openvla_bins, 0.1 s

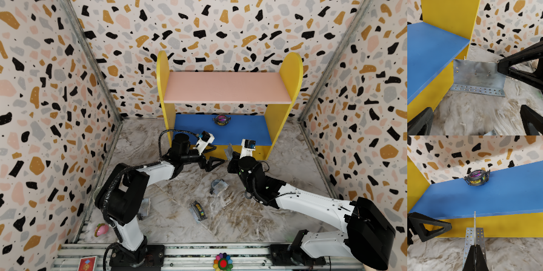R 130 78 802, -20 -50 84, 95 11 30, 2. L 61 82 833, 94 -3 33, 29 53 -79, 94. Camera 880, 1 -64 -77

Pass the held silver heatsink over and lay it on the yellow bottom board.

134 135 134 133 133 127 0 130 138 130 119 117 134 255
